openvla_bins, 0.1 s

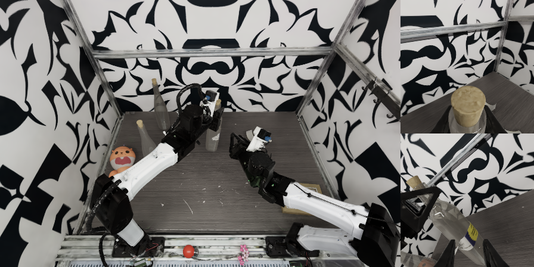R 140 14 737, -24 -72 65, 79 25 56, 31. L 69 -99 750, 56 -57 61, 83 44 -35, 31. Camera 887, -1 -63 -78

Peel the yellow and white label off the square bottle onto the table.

112 130 129 129 128 128 90 127 127 128 128 127 127 0
